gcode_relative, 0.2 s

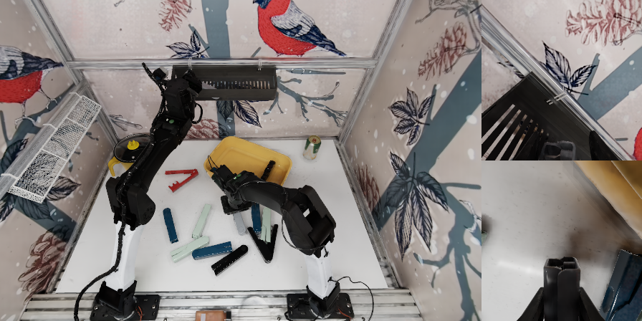R 322 -37 50, 23 6 -97, 28 -96 0, 28. L 636 130 424, 99 10 10, -1 -67 75, 44. Camera -128 -54 869, 65 -1 -76, -1 -100 0

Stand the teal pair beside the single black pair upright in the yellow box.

T1 G91 G1 X4.4 Y-2.9 Z30.6 A5.8 B-4.3 C-4.1 S6.1
T2 G91 G1 X-17.8 Y-2.4 Z3.1 A0.1 B0.3 C-0.2 S44.9
